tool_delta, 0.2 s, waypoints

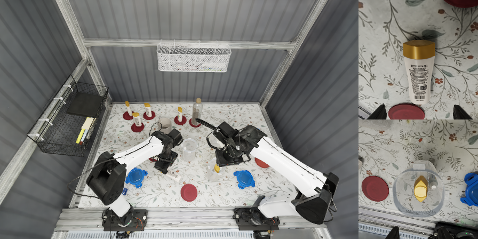R 200 690 312, -10 99 10, 98 8 18, 37. L -51 803 337, 7 100 -5, 50 1 87, 68. Camera 893, 1 78 63, 100 -1 0

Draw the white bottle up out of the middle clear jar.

R503499511498496501499 L494507508497490501501
